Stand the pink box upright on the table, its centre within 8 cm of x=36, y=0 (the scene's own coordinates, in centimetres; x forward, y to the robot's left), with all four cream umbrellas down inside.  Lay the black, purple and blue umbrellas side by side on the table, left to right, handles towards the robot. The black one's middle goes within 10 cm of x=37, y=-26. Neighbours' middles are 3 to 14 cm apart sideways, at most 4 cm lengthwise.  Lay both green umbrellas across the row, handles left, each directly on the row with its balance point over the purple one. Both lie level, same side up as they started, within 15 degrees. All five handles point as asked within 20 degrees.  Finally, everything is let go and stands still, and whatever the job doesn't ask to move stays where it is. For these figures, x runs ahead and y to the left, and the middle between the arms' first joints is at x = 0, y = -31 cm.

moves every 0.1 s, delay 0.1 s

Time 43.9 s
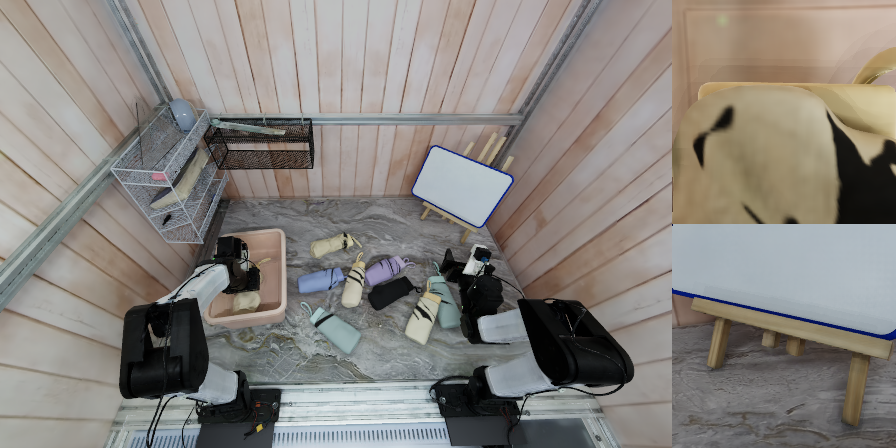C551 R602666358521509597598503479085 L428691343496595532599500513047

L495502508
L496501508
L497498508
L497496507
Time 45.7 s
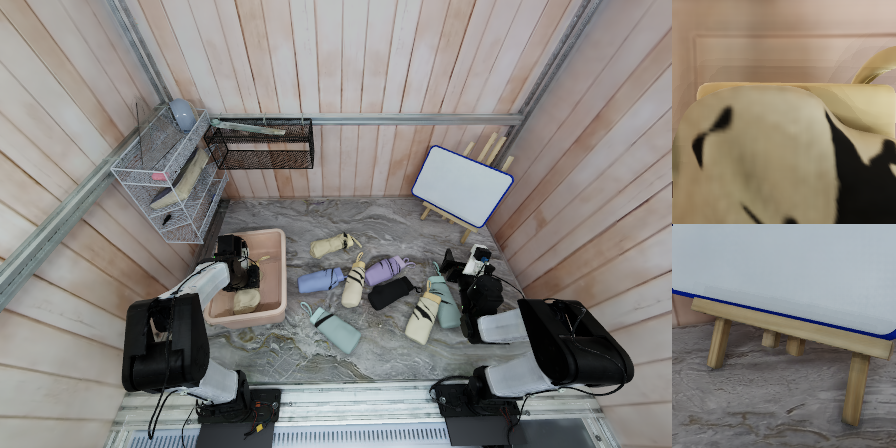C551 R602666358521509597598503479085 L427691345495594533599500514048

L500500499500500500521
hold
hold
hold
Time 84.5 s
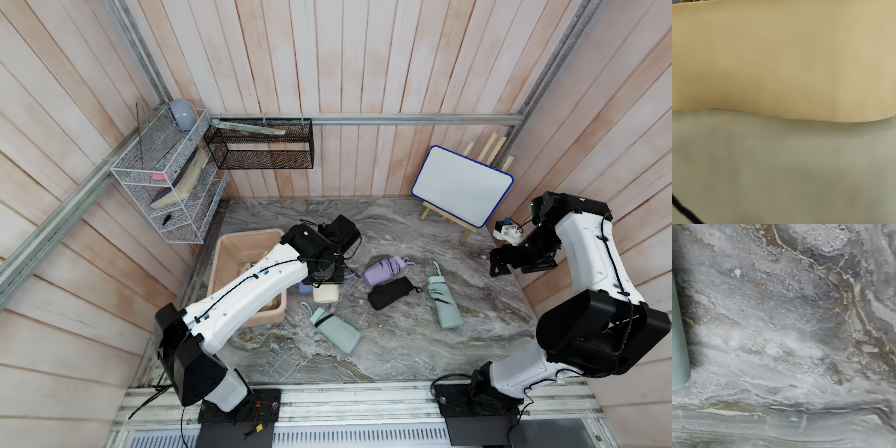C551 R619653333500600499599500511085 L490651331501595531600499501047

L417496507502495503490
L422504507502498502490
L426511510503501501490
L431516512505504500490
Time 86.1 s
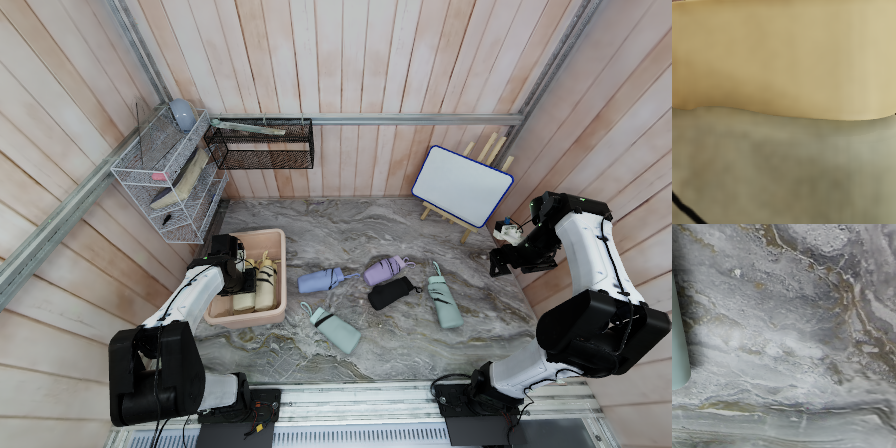C551 R619653333500600499599500511085 L428683337494595530599502514047

L499496507504501500490
L499497505503501500490
L499497504
L499497503
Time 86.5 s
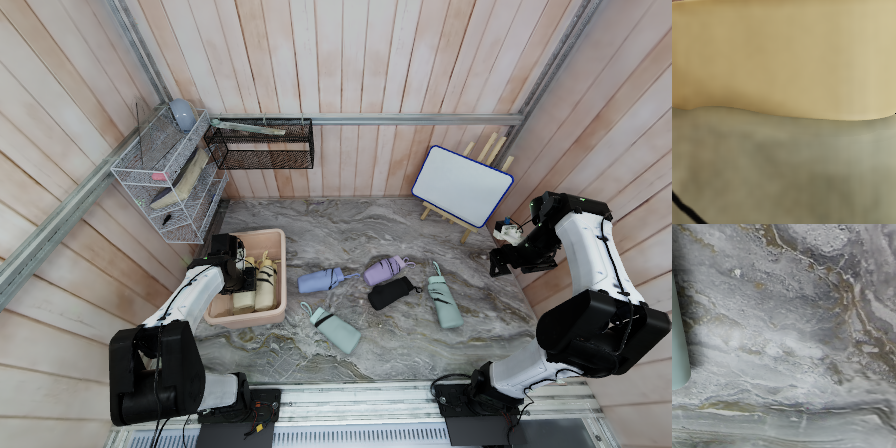C551 R619653333500600499599500511085 L428682339494595532599501513047

L500498502
L500498501
L500498501
L500498501
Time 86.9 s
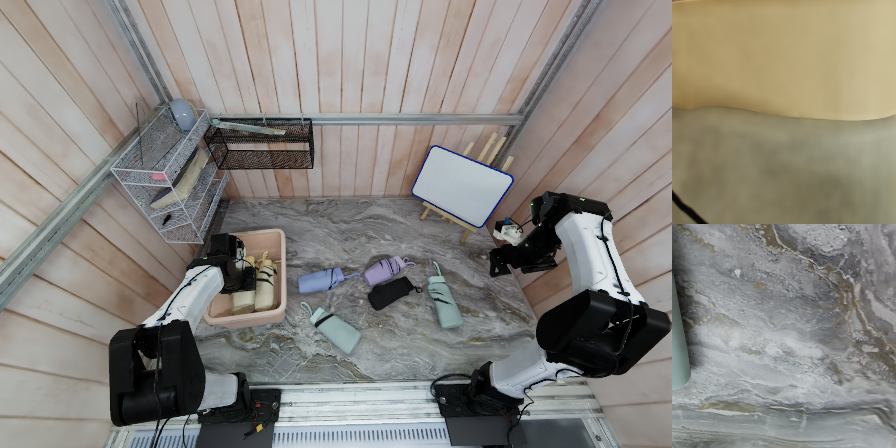C551 R619653333500600499599500511085 L428682339495594533599501512047

L500498501
L500498501
L500498501
L500498501
hold
L500498501
hold
L500498500500500500520
L500498500500500500520
L500498500500500500517
hold
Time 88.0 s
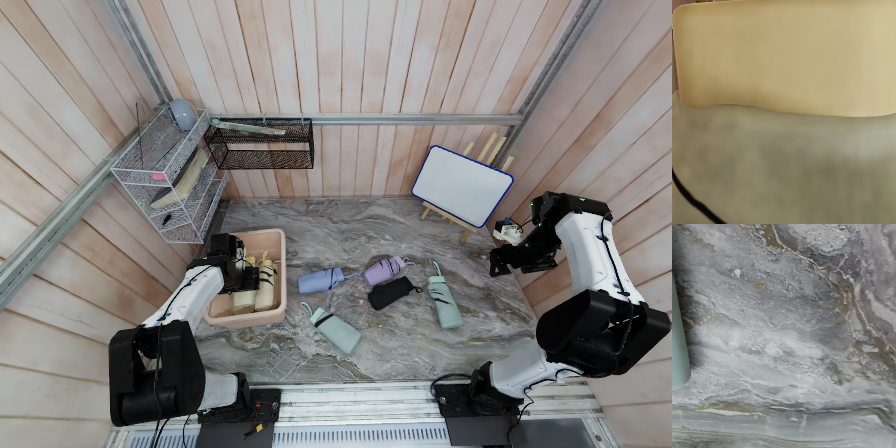C551 R619653333500600499599500511085 L428682339495594533599501512065

hold
hold
hold
hold
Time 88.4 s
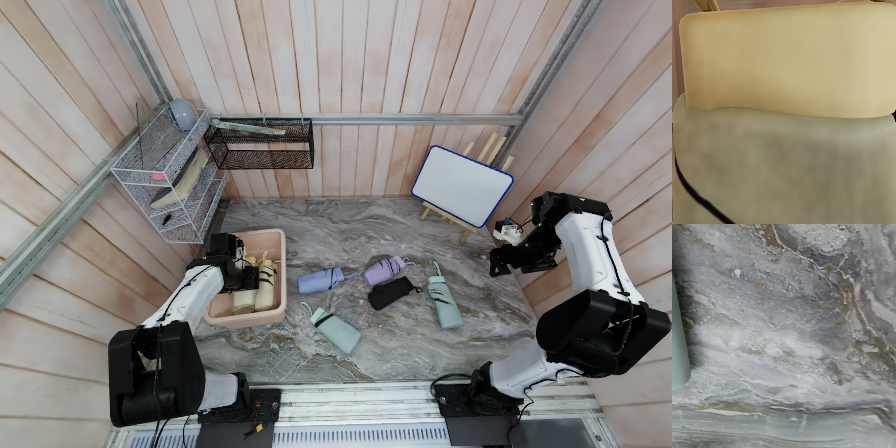C551 R619653333500600499599500511085 L428681340495594534599501512066

hold
hold
hold
hold
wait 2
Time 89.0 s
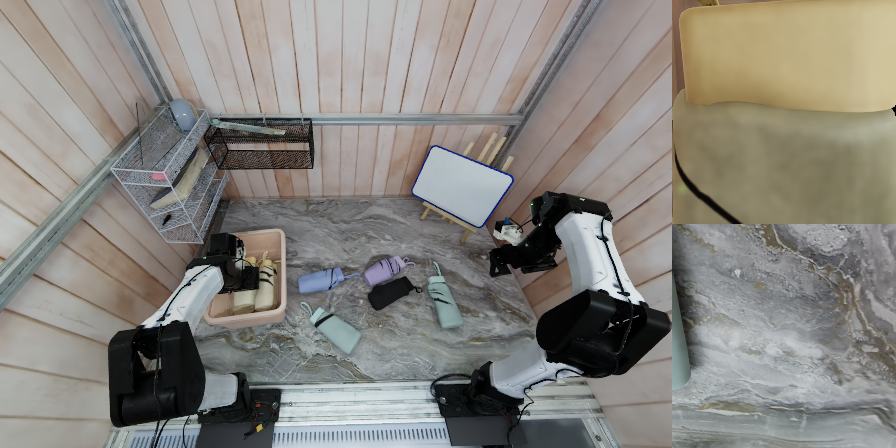C551 R619653333500600499599500511085 L428682339495594533599501512066

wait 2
R488502503500491500500 L500488498
R477502506501482500500 L500476495
R457505511501468500500 L500456491498504501500
R441507515501456501500 L499443486494508502500
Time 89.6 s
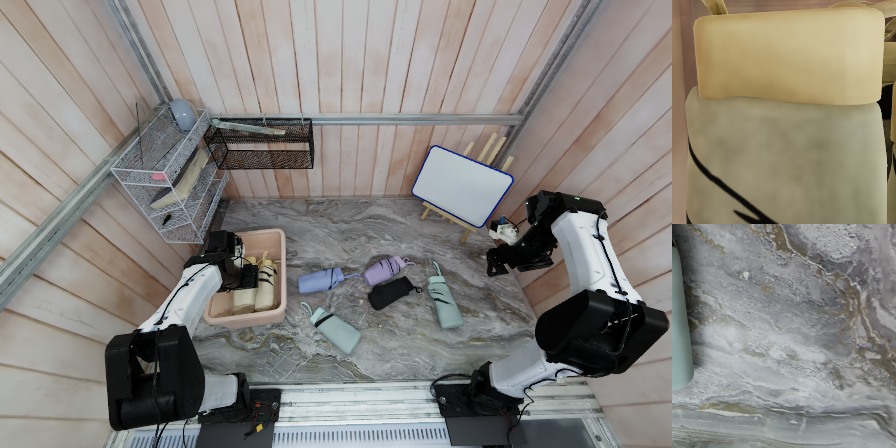C551 R615653334500600499598500520085 L428677340495594534599501512065

R431507516501448501500 L497442483485517503500
R428506518502444501500 L496448478477524504500
R427508518502443501500 L497465475472527504500
R427510521502442500500 L499480471470528502500
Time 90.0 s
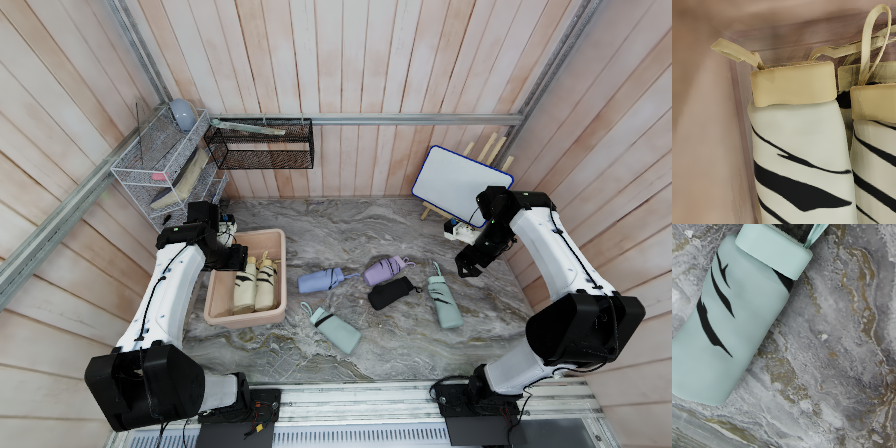C551 R592654339501600500575500567085 L426652342494594533600507498065

R427509523502441501500 L500493470473523501500
R427507524503441501500 L500496474478518500500
R427507523503440500500 L501502479483512499500
R427507522502440500500 L501506485487507499500
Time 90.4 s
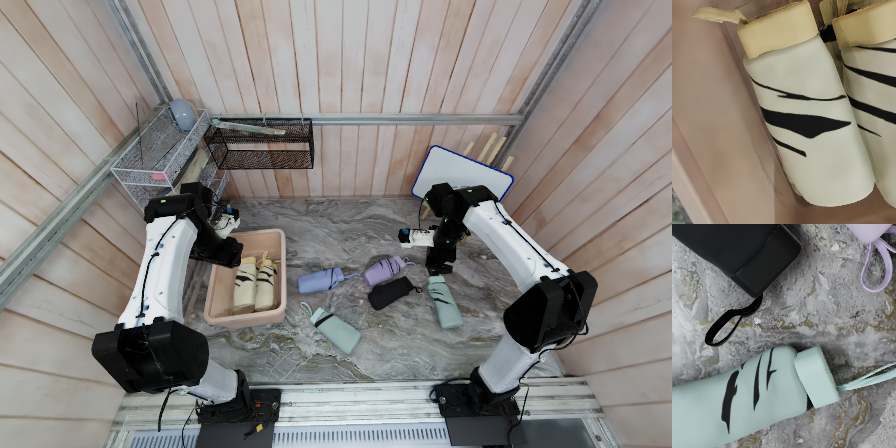C551 R568657346500600501524499597085 L425645337497599516597507476065

R434507519502444500500 L500509489491504499500
R442508515501449499500 L500510492493502500500
R459506507499460498500 L500509495494501500500
R470505503498468498500 L499509496495501500500
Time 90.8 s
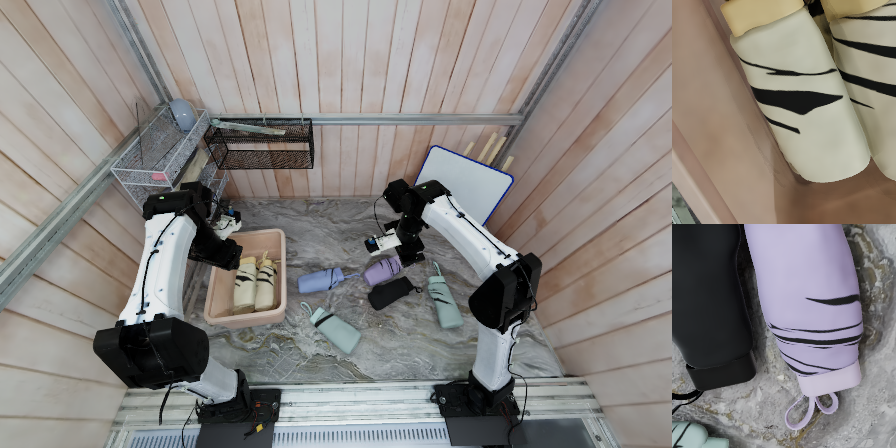C551 R545659353498600505470494595085 L425645335498599512596506472065

R486504498497480498500 L499509497495501500500
R495503495497488498500 L499507498496500500500
R500503493497493498500 L499505498
R499503494497495498500 L500503498
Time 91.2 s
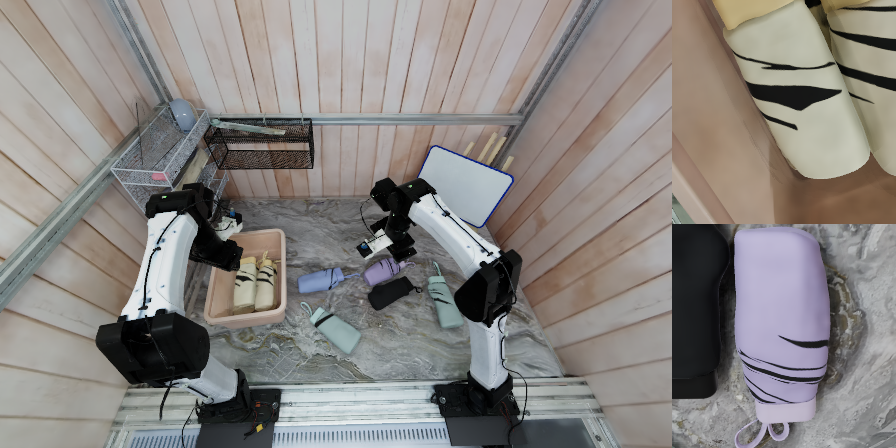C551 R540660355498600505452494588085 L425646335498600508596504471065

R499503495497497498500 L500502498
R499503495497497499500
R499503495498498499500
R499503496
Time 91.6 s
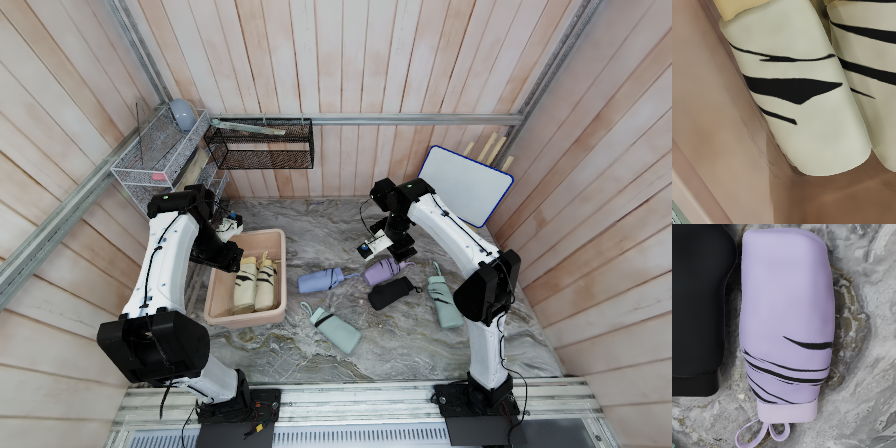C551 R540660354498600504450496587085 L425647334498600507596504471065

R499502497
R500502498
R501502498
R501502499
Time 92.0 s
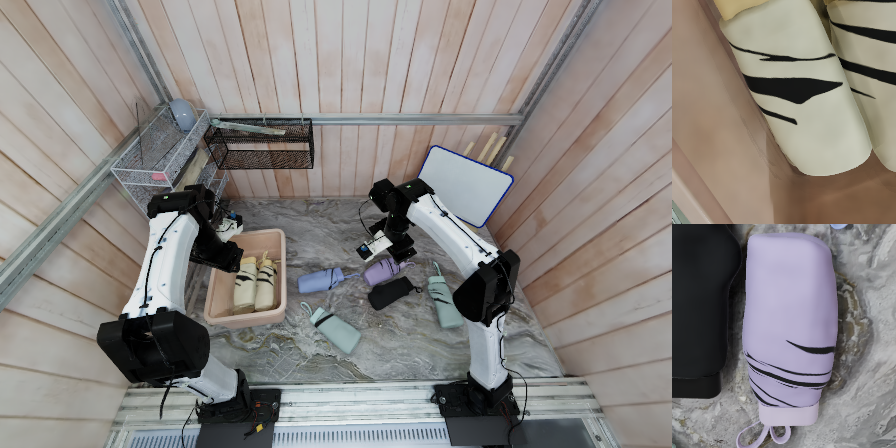C551 R540660354499600504449496586085 L425647334498600507596504471065

R501502499
hold
hold
hold
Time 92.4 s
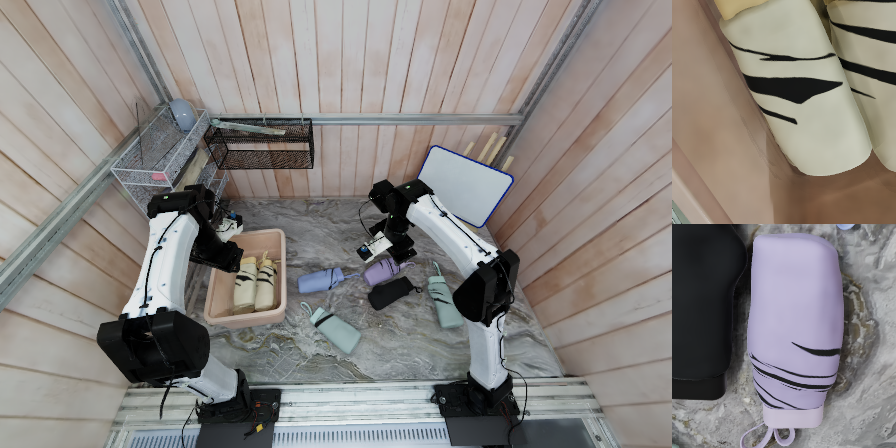C551 R540660353499600503449497586085 L425647334498600507596504471065

hold
R502511504500500500495
R503523507499500500495
R505542513
R505553520500500501500
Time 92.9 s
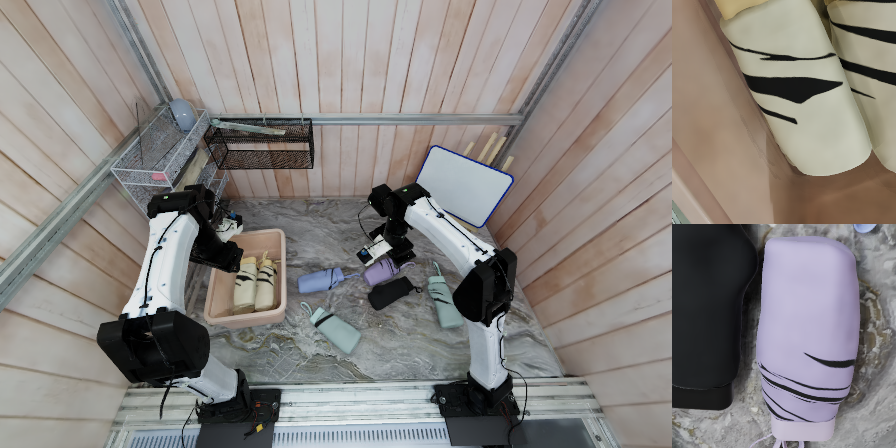C551 R540665352501600500449501586081 L425647334498600507596504471065

R505559523
R502558525503501502500
R499551520504500503500
R496543517505500503500
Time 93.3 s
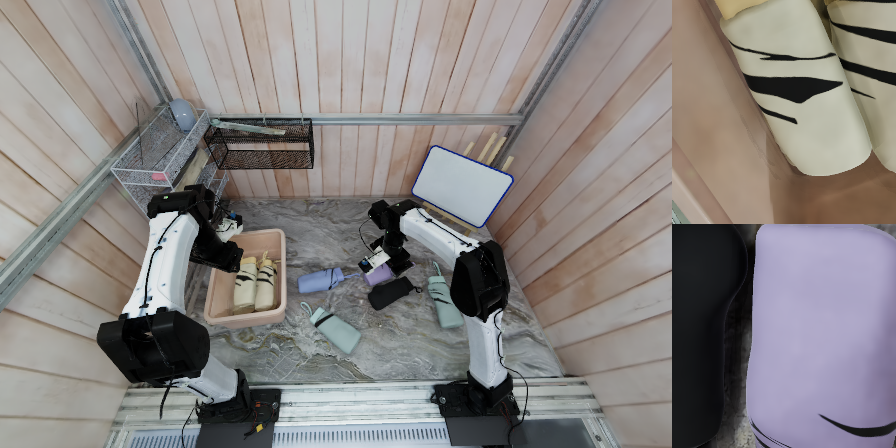C551 R543684354503600495449506586081 L425647334498600507596504471065

R496532515505500503500
R496524514505500503500
R497515512504500503500
R499509509502501502500
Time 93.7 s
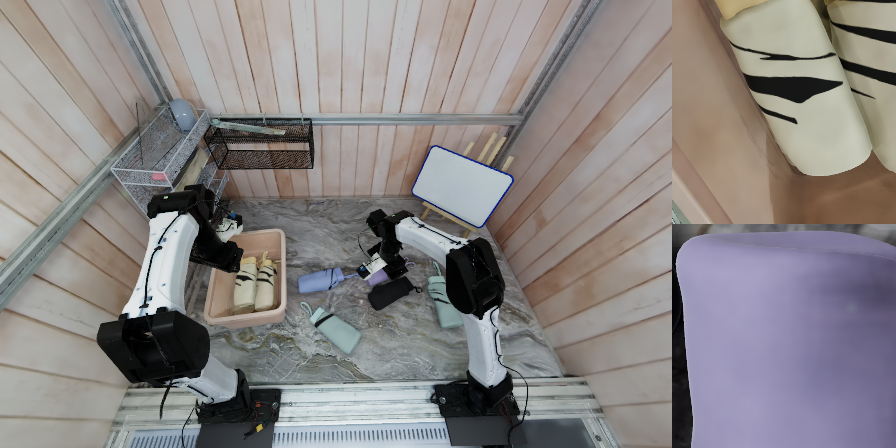C551 R542694356502600498448503586081 L425647334498600507596504471065

R500504508
R501502506
R501502506
R501502506
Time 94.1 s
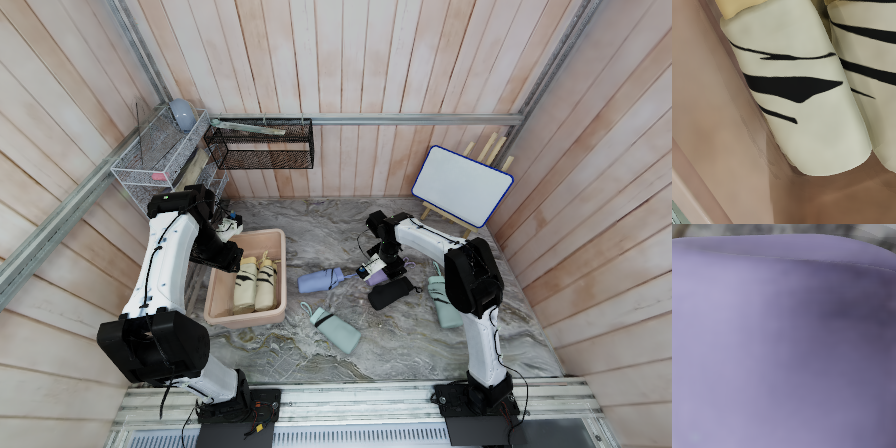C551 R542695357502600499448502586081 L425647334498600507596504471065

R501501505
R499500503
R498498502
R498498502
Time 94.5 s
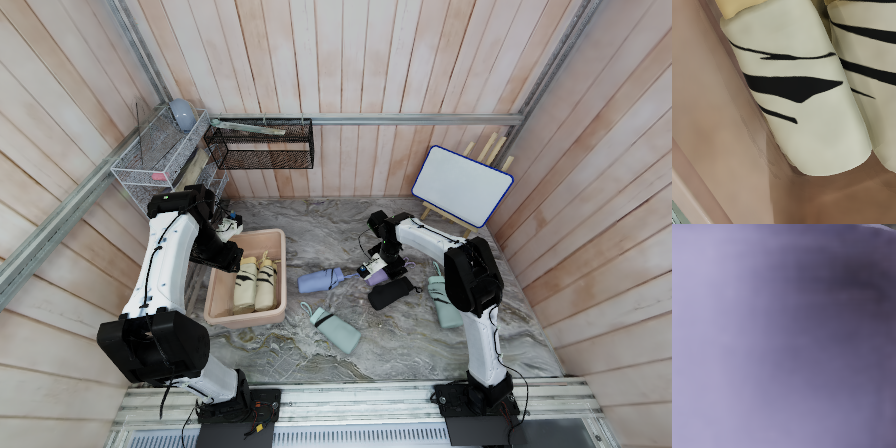C551 R543696358501600499449502586081 L425647334498600507596504471065

R498498502
R498498502
hold
hold
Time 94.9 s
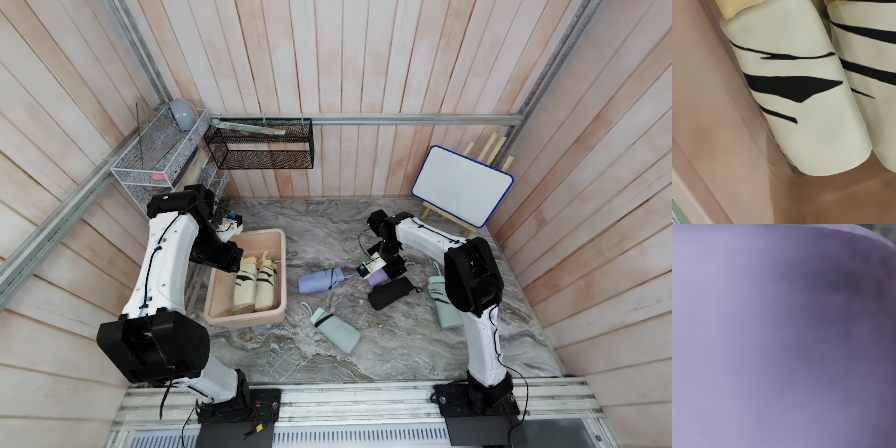C551 R542696358500600499449501586081 L425647334498600507596504471065

hold
hold
R500500499500499500460
R500500499500499500460
R500500499500500500460
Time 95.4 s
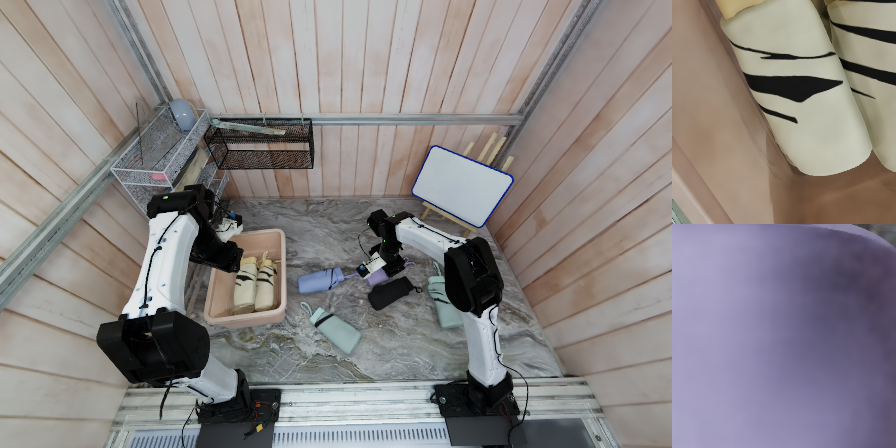C551 R542696358500600499449501586055 L425647334498600507596504471065

R500500499500500500460
R500500499500500500460
R501500499500500500460
hold
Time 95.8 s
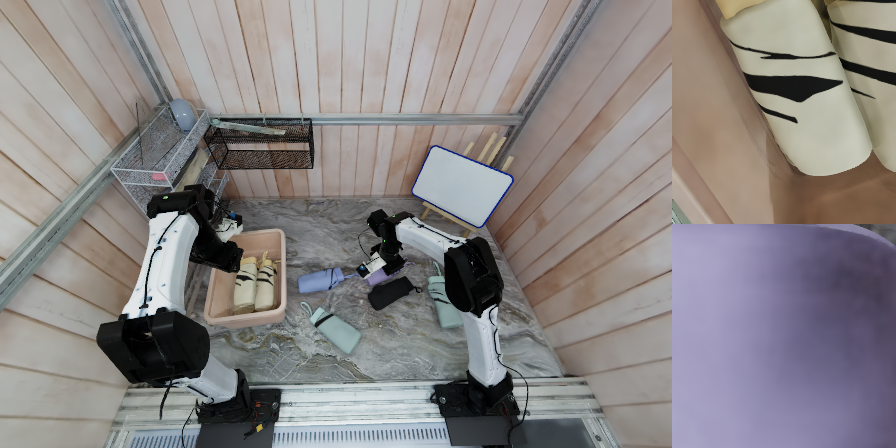C551 R542696358500600499449501586047 L425647334498600507596504471065

hold
R500488499
R500475499
R498457501500509500490
R495442503501519500490
R492448505502534501490
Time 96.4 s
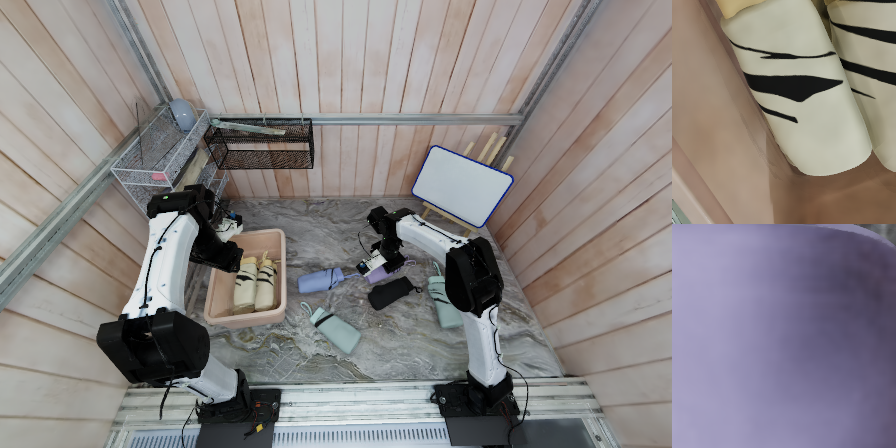C551 R542690360500600500451500587047 L425647334498600507596504471065

R492463501500546500490
R491481497497554500490
R488490498496558500490
R486495501497561501490
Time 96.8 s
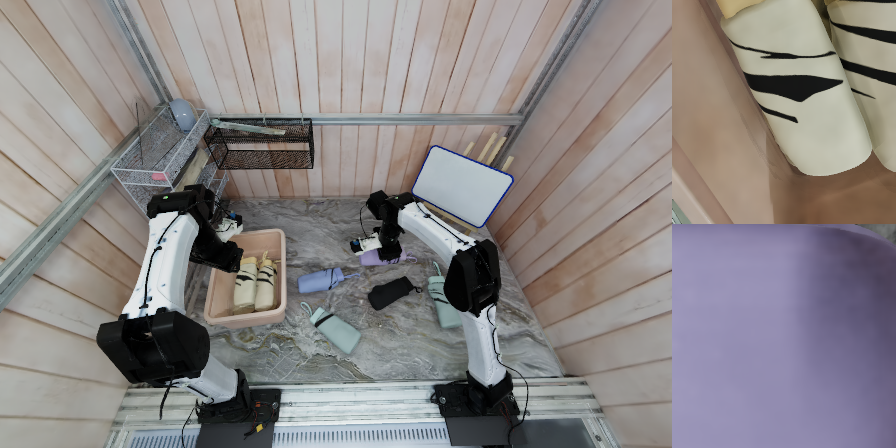C551 R539679363498600503490497599047 L425647334498600507596504471065

R486495502498562502490
R486495504499562502490
R484495506500562503490
R483497507500562503490
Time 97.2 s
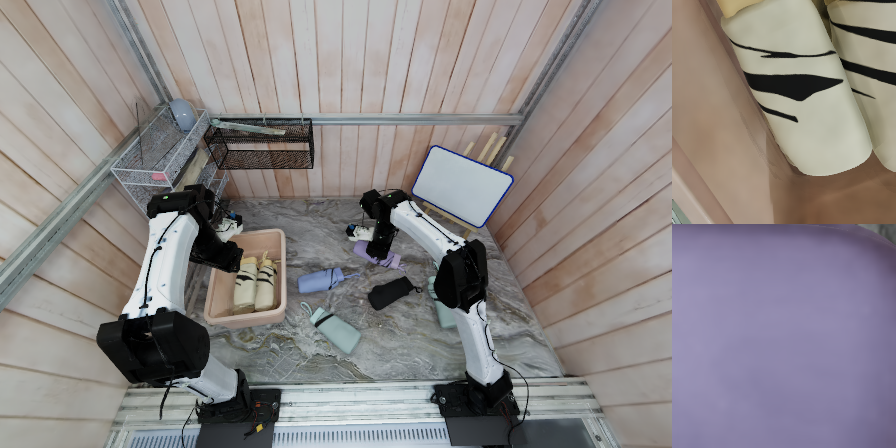C551 R535680365499600502545499589047 L425647334498600507596504471065

R483499506500563503490
R483501506500560503490
R484503506500558502490
R486511506500551501490
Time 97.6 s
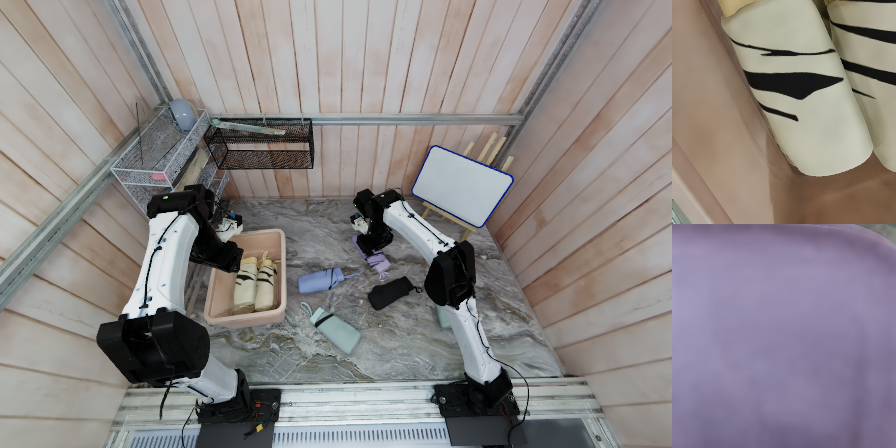C551 R530682368499600502586500551047 L425647334498600507596504471065

R488517506499545501490
R492524503498532499490
R493527504499520499490
R494521505501511499490
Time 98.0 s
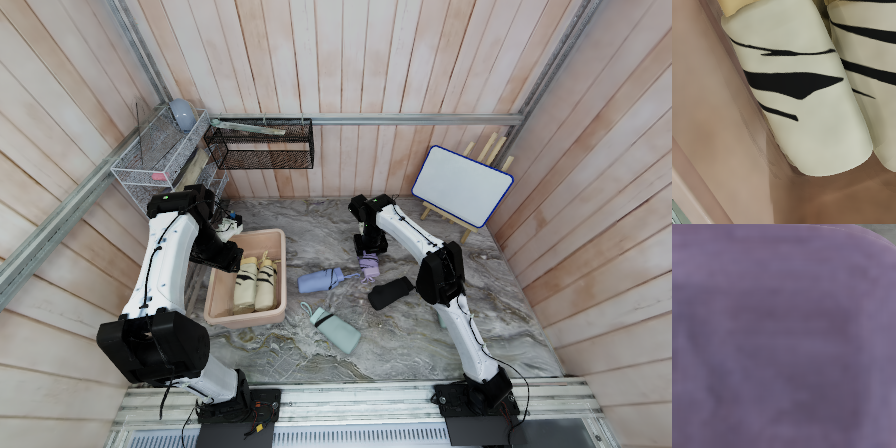C551 R528689367501600497599499514047 L425647334498600507596504471065

R494516505502506500490
R495509504503504500490
R496505503502502500490
R496501503
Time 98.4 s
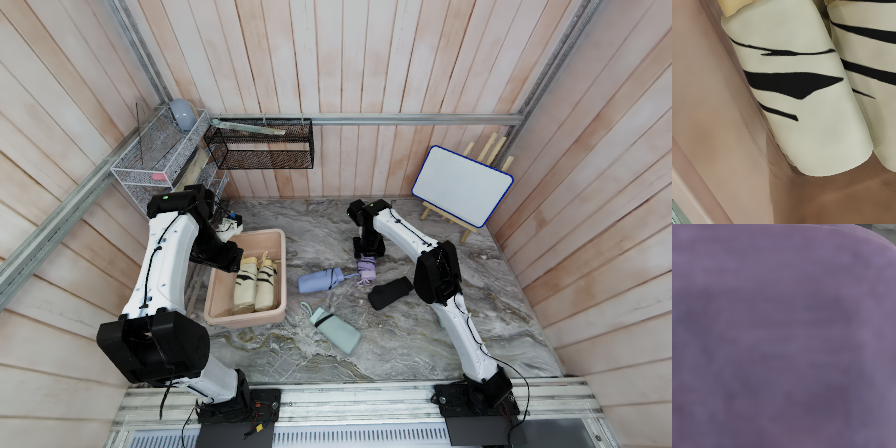C551 R528695368501600497600500508047 L425647334498600507596504471065

R497499503
R496499503
R496499503
R497499503
R497499502
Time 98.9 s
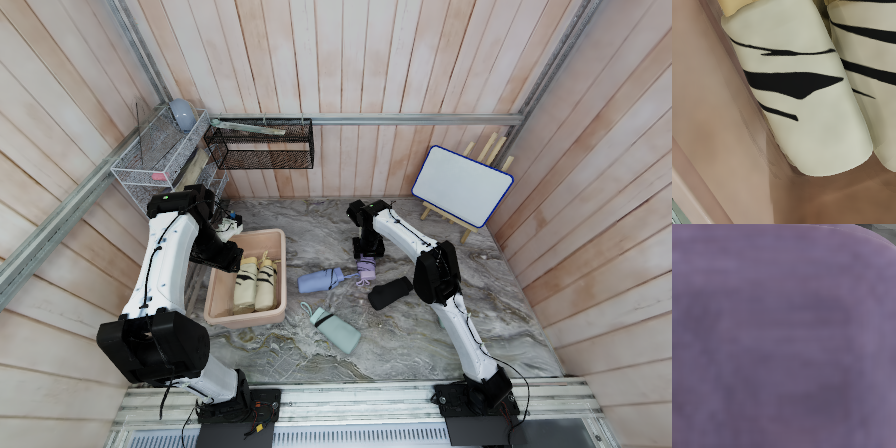C551 R527695368501600497600500507047 L425647334498600507596504471065

R498499501
R499499501
hold
hold
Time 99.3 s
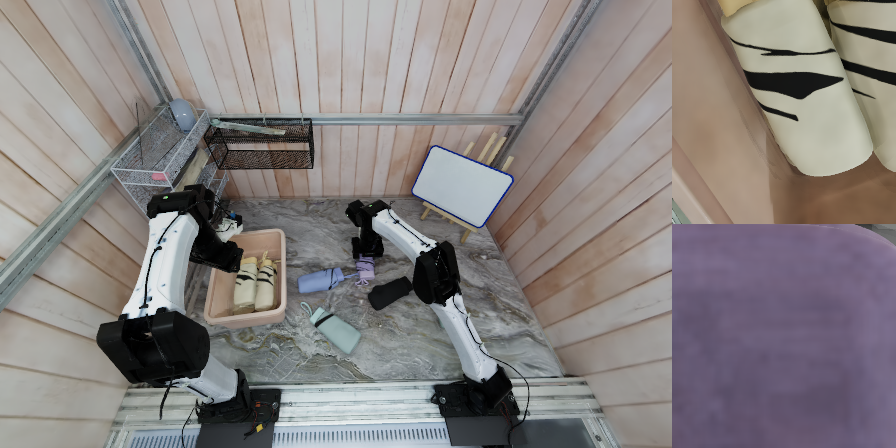C551 R526695368500600498600500507047 L425647334498600507596504471065

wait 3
R501499500501500499519
R501499500501500499519
R501499500500500499517
hold
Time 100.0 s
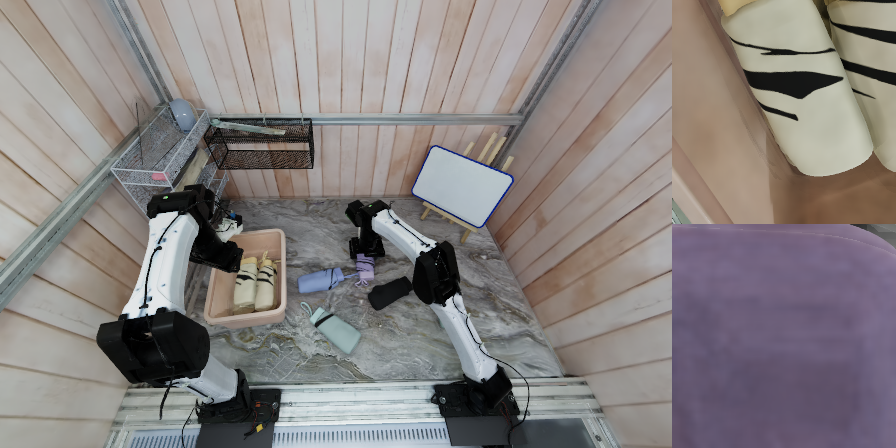C551 R526695369501600498600499507064 L425647334498600507596504471065

hold
hold
hold
hold
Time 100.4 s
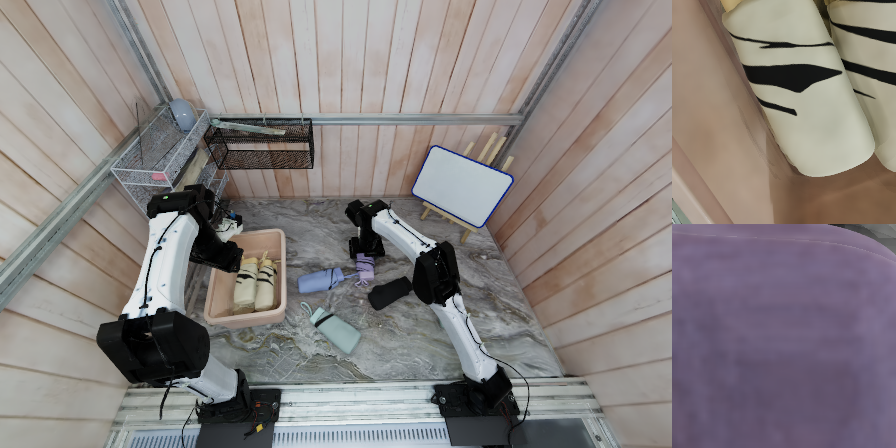C551 R526695369501600499600499507065 L425647334498600507596504471065

hold
R502501499
R502502498
R501502499
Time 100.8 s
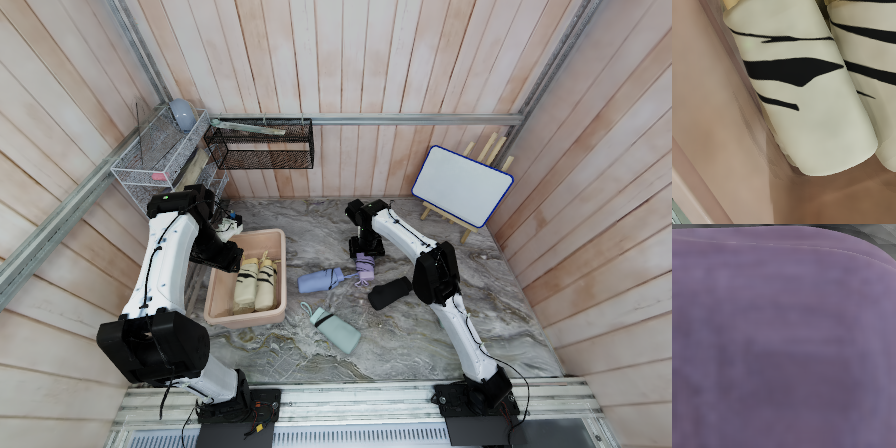C551 R526694369500600499600500507065 L425647334498600507596504471065

R501502499
R501502499
R501502500
R501502500
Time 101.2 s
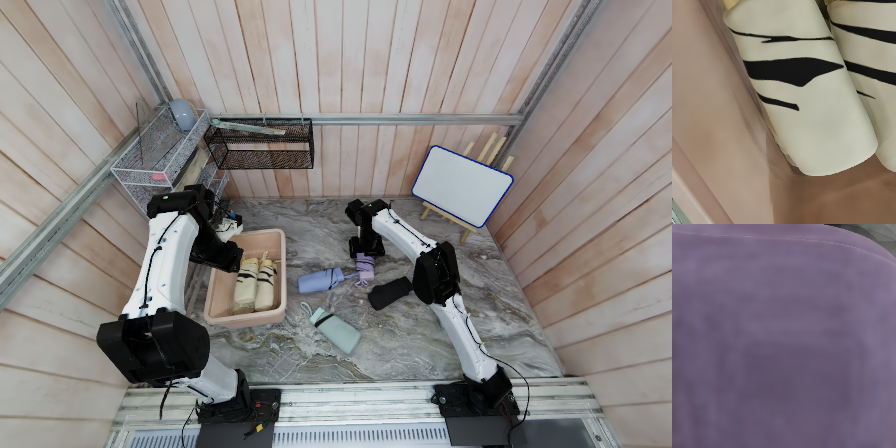C551 R526694369501600499600499507065 L425647334498600507596504471065

R501490500501501501500
R500477500502501501500
R495460497503491505500
R489446494504481508500
R482447487503466512500
R475447481502455516500
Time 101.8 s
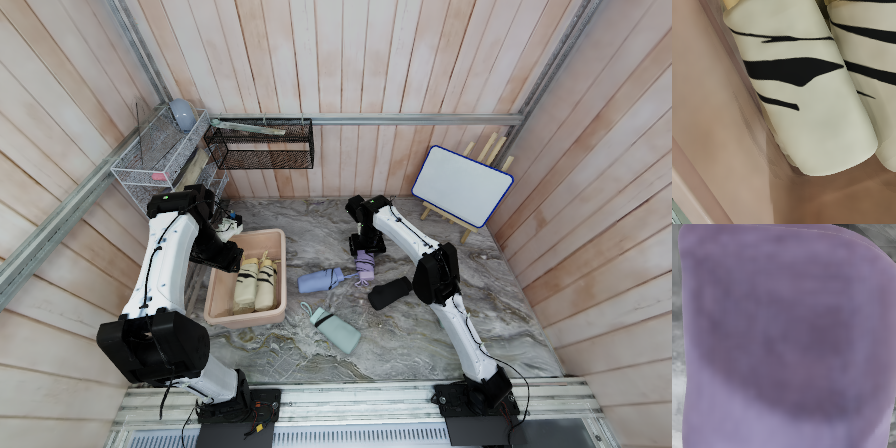C551 R526689369499600500599501514065 L425647334498600507596504471065

R469452478503447518500
R467457477504444520500
R467463476506443521500
R466464476508443522500
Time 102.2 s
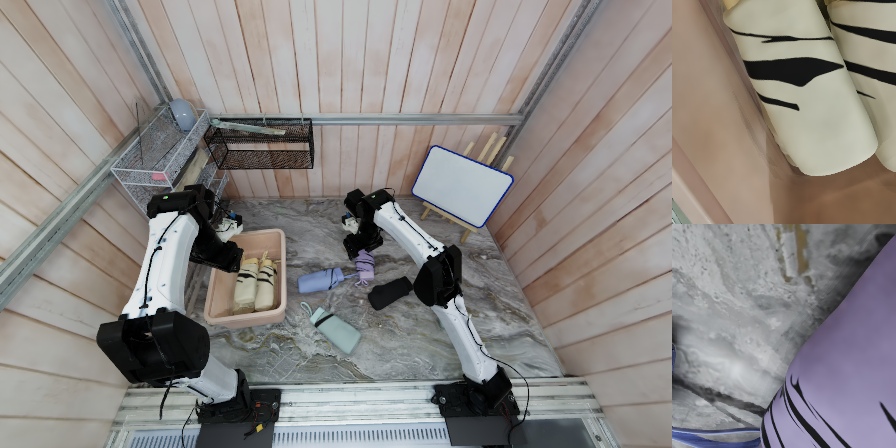C551 R519680364487599496582513556065 L425647334498600507596504471065

R466464477511443524500
R464464478513443526500
R464465479515444527500
R463465480517445528500
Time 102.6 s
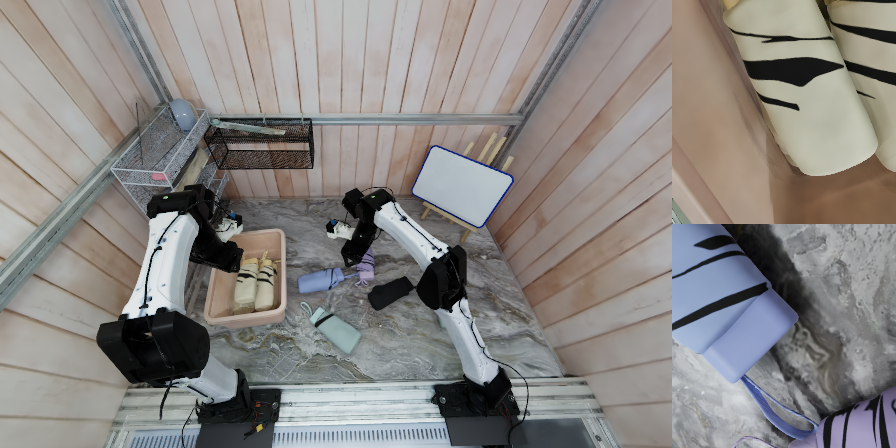C551 R512675357473596489540521589065 L425647334498600507596504471065

R465467481517450527500
R468468482517455526500
R473470486515465522500
R478472488513472519500
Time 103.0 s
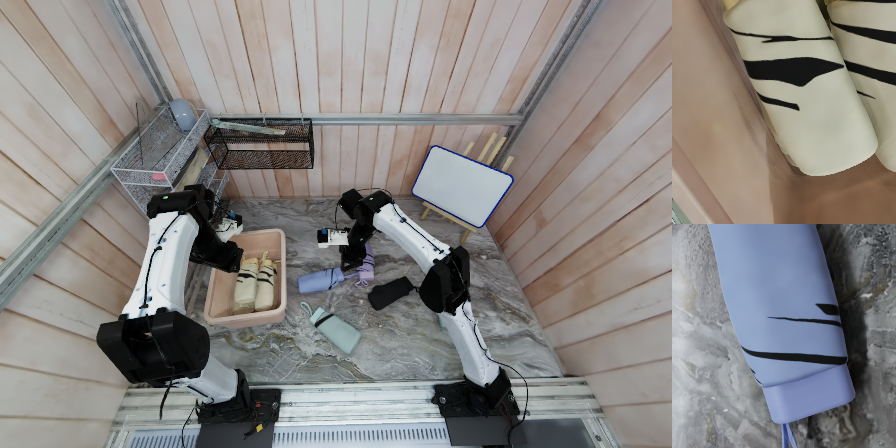C551 R504672353461591485494514599065 L425647334498600507596504471065

R483474492510482515500
R488476493506488512500
R491477494504492510500
R492478494503495509500
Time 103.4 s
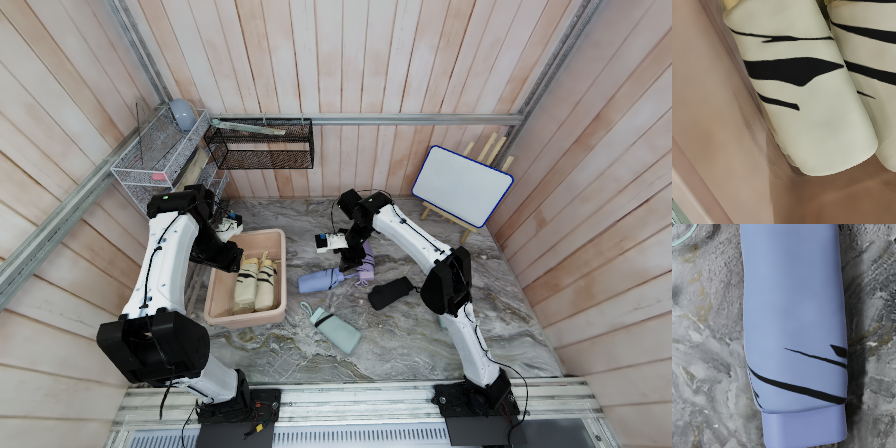C551 R501670352457589484477506597065 L425647334498600507596504471065

R492478495503496508500
R493478495503496508500
R493481496502497507500
R495487496501498505500
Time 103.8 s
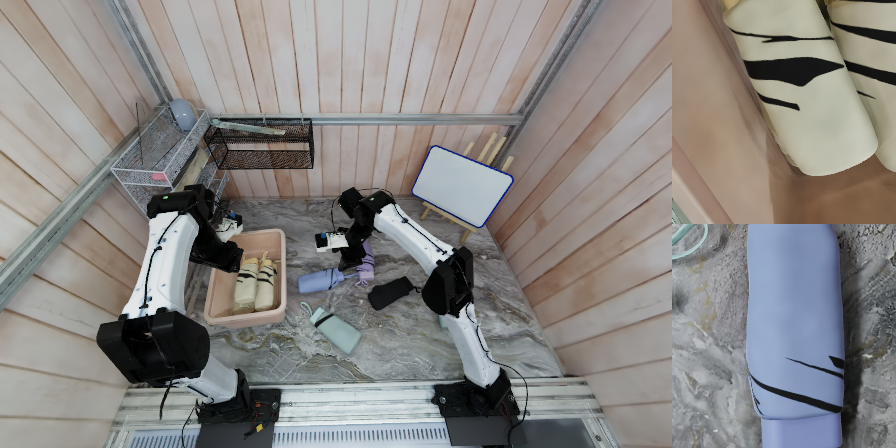C551 R500667351453587484474503597065 L425647334498600507596504471065

R497496497
R499502499
R500504500
R501503501
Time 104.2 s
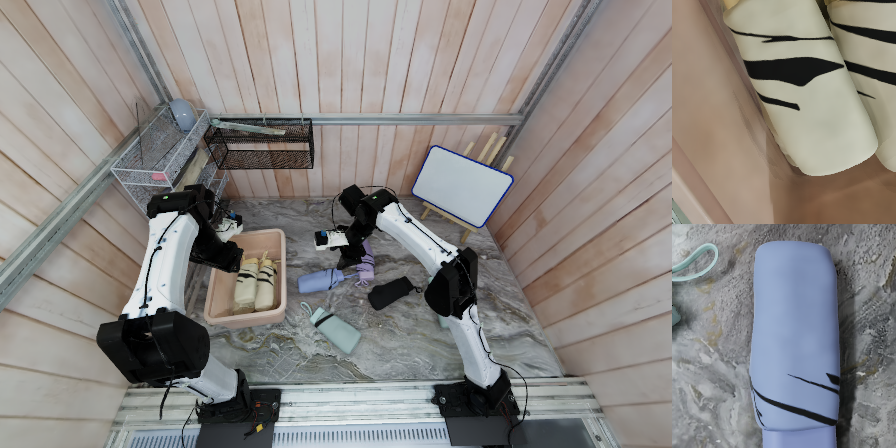C551 R499664350450585484472502596065 L425647334498600507596504471065

R501503501
R501503501
R501503501
R501503501
R501503501
R501503501
R501503501
R494513499500500499520
R487523497500500499520
R475542494500499499511
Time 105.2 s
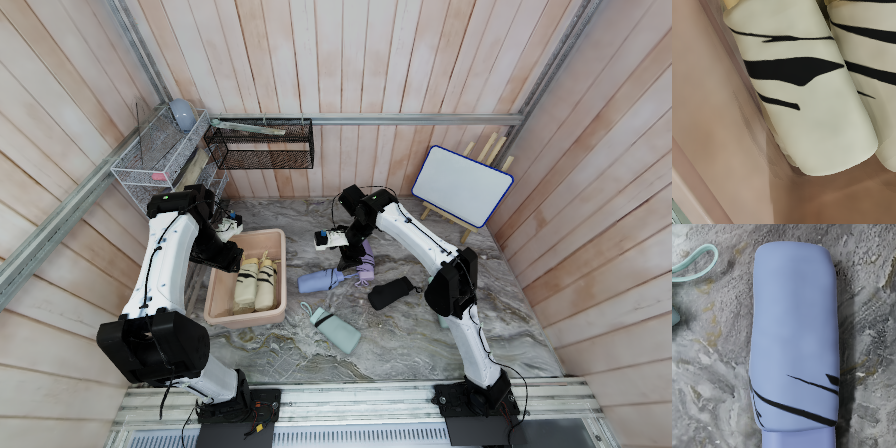C551 R499665350450585484472502596079 L425647334498600507596504471065

R466554493
R463559496
R466562499
R474555503502502500500
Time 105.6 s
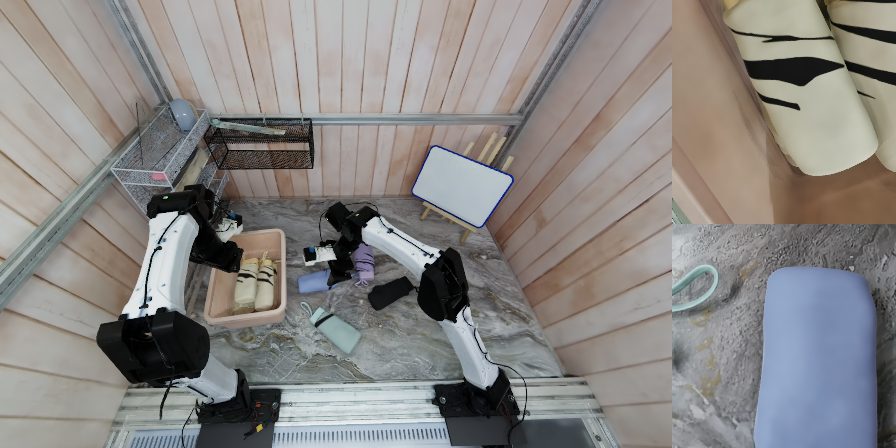C551 R490679345452585481469504595084 L425647334498600507596504471065

R479547506503503500500
R484536507503503501500
R488530505503503500500
R493521504
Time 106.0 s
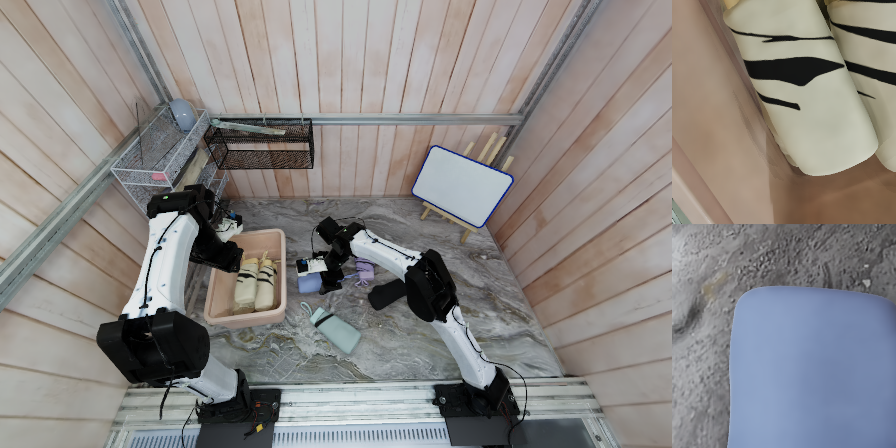C551 R484692345451585482469503595084 L425647334498600507596504471065

R496515503
R499512502
R500511501
R501511501
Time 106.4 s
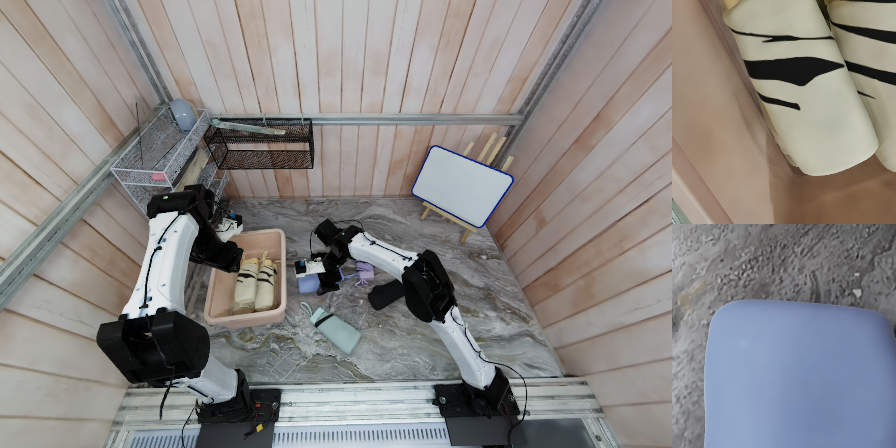C551 R482694345450585483470501595084 L425647334498600507596504471065

R501510501
R501510500
R501509499
R500505499
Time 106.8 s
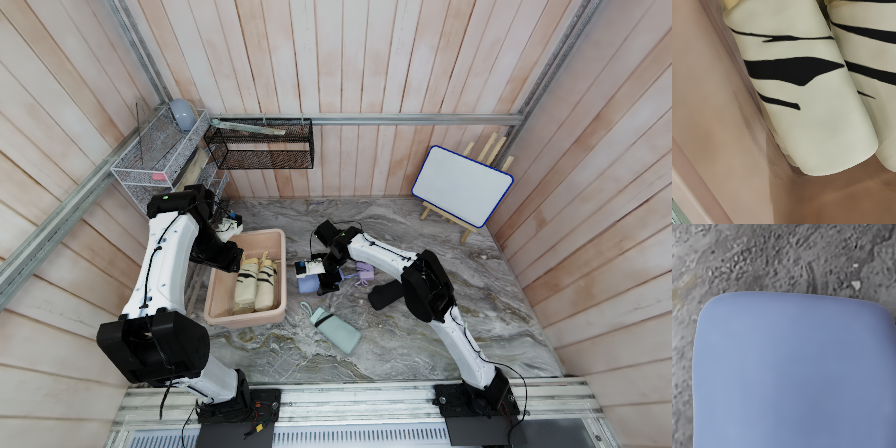C551 R482695346451586484471501596084 L425647334498600507596504471065

hold
hold
hold
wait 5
R500498500500500500460
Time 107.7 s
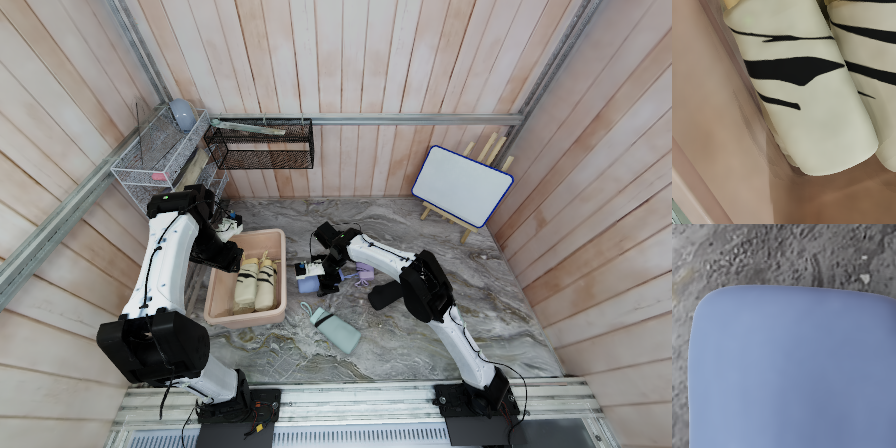C551 R482697345452586484471502596084 L425647334498600507596504471065

R500498500500500501460
R500499500500500500460
R500499500500500500460
R500499500500500500460
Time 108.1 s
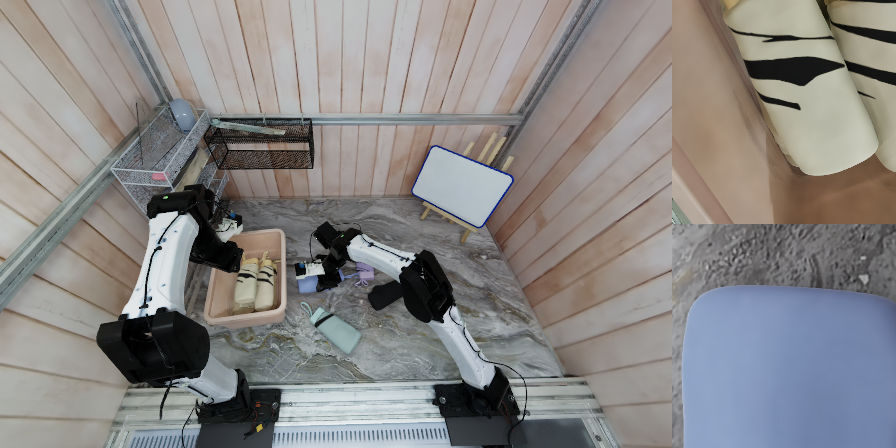C551 R482697345452586484471501596048 L425647334498600507596504471065

R500499500499500500460
R500499500499500500460
hold
R500486500
R500473500
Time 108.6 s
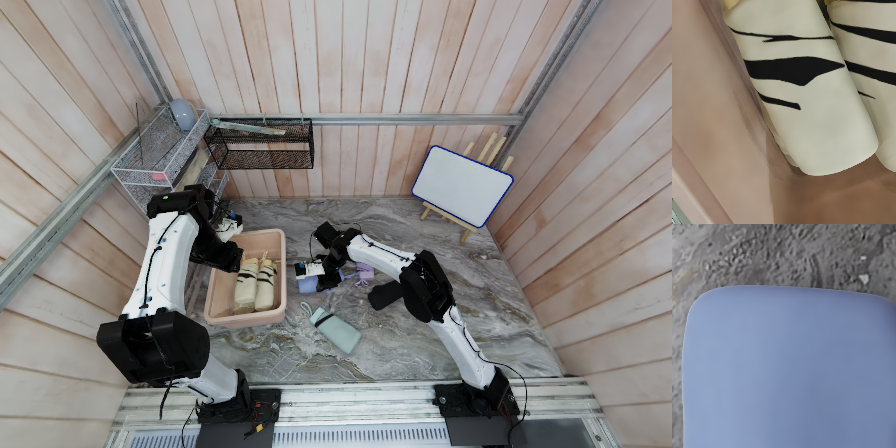C551 R482697345452586484471502596048 L425647334498600507596504471065

R508452505499506498490
R515436509500511496490
R535442518499527491490
R551450524499540487490
